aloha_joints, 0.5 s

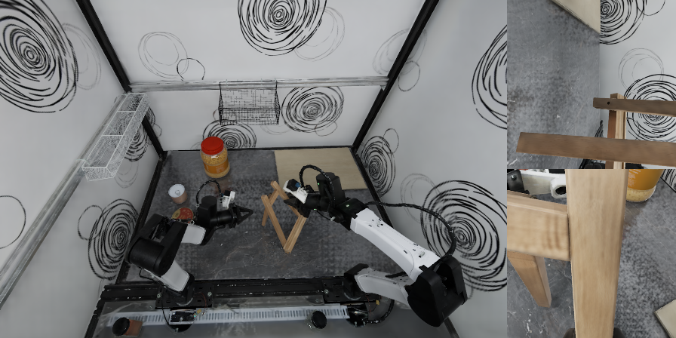R joints 25 66 49 -18 -27 -28, 276 -86 208, 45 71 -54, 88 -45 15, 18. L joints -23 91 24 50 52 -69, 273 62 117, 29 -93 -23, -1 -24 97, 0. Camera -139 53 895, 64 -1 -77, -3 -100 -1
[-0.407, 1.592, 0.422, 0.878, 0.911, -1.211, 0.00, 0.432, 1.147, 0.848, -0.306, -0.468, -0.496, 0.20]

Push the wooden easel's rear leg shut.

[-0.730, 1.725, 0.436, 1.093, 0.583, -1.335, 0.00, 0.432, 1.143, 0.842, -0.341, -0.465, -0.500, 0.00]
